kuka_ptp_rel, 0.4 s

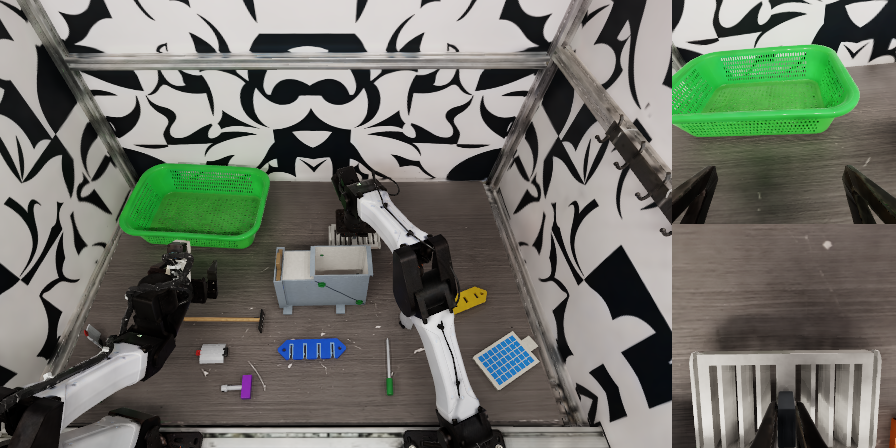R joints 22 140 126 -59 9 20, 516 -120 52, 32 -3 -95, 1 -100 3, 11. L joints -12 69 20 32 -11 3, 356 259 141, 95 -1 -31, -4 -99 -10, 90. Camera -108 -57 884, 62 -1 -79, -1 -100 1

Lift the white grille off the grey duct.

R: PTP_REL {A1 0.01, A2 0.37, A3 -1.22, A4 1.52, A5 0.07, A6 -0.01}
R: GRIP(0.0)
